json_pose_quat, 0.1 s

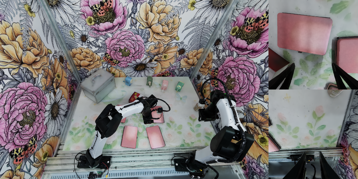R 242 -394 154, -1 0 -100, 0 -100 0, 33. L 303 -49 51, 13 -28 -95, -98 -16 -9, 93. Camera -130 66 885, 64 0 -76, 3 -100 2
{"right": {"position": [0.242, -0.394, 0.154], "rotation": [0.001, 1.000, 0.002, -0.003], "gripper": 0.033}, "left": {"position": [0.303, -0.049, 0.051], "rotation": [0.064, 0.748, -0.645, 0.143], "gripper": 0.093}}

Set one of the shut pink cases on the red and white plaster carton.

{"right": {"position": [0.243, -0.394, 0.154], "gripper": 0.032}, "left": {"position": [0.302, -0.049, 0.047], "rotation": [0.064, 0.748, -0.645, 0.140]}}
